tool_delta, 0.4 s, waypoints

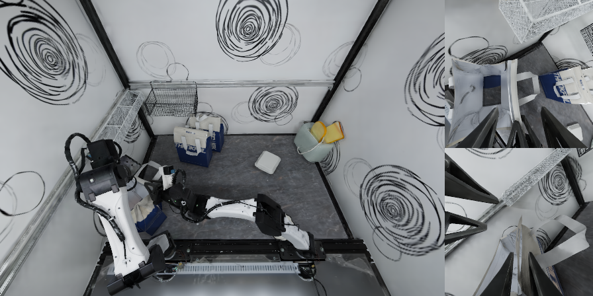R -301 611 318, -89 0 46, 36 63 69, 23. L -360 531 326, -33 78 54, 54 -31 78, 63. Camera 900, 0 77 64, 100 0 0

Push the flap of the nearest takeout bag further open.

R499501500500500500487 L500500500500500500499
